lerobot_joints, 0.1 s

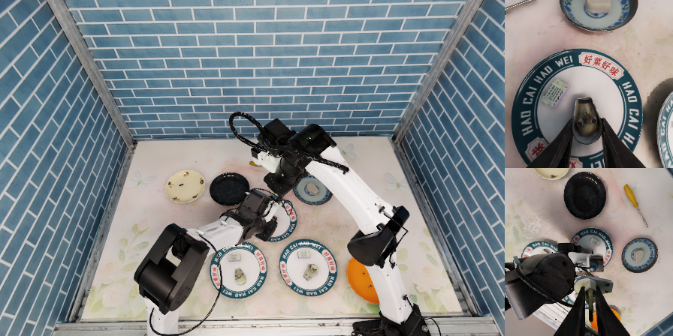R joints 38 127 148 -96 1 -2, 357 -32 237, 20 15 -97, 64 -77 1, 12. L joints -40 112 66 -8 6 6, 352 -13 32, 38 -45 -81, -75 -66 2, 37. Camera -78 74 899, 61 -5 -79, -10 -99 -1
{"right_j1.pos": 38.3, "right_j2.pos": 127.3, "right_j3.pos": 148.2, "right_j4.pos": -95.9, "right_j5.pos": 0.8, "right_j6.pos": -1.9, "right_grip.pos": 13, "left_j1.pos": -39.6, "left_j2.pos": 112.1, "left_j3.pos": 66.2, "left_j4.pos": -8.0, "left_j5.pos": 6.0, "left_j6.pos": 5.8, "left_grip.pos": 39}

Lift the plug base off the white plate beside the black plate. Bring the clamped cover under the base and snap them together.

{"right_j1.pos": 38.2, "right_j2.pos": 127.4, "right_j3.pos": 148.3, "right_j4.pos": -95.4, "right_j5.pos": 0.3, "right_j6.pos": -1.8, "right_grip.pos": 0, "left_j1.pos": -40.2, "left_j2.pos": 111.8, "left_j3.pos": 66.1, "left_j4.pos": -6.8, "left_j5.pos": 6.1, "left_j6.pos": 6.9, "left_grip.pos": 34}
